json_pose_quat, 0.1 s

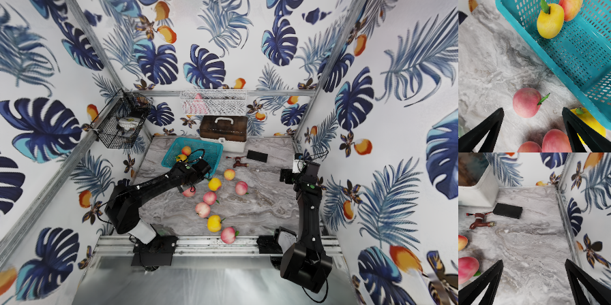R 299 -379 206, 75 -5 -66, -7 -100 0, 93. L 290 166 131, 41 33 -85, 60 -80 -2, 89. Camera -126 -63 895, 63 1 -78, 0 -100 0
{"right": {"position": [0.299, -0.379, 0.206], "rotation": [0.013, 0.910, -0.034, 0.412], "gripper": 0.093}, "left": {"position": [0.290, 0.166, 0.131], "rotation": [0.096, -0.914, -0.301, -0.256], "gripper": 0.089}}

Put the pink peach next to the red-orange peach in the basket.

{"left": {"position": [0.245, 0.155, 0.110], "rotation": [0.086, -0.918, -0.304, -0.241], "gripper": 0.090}}
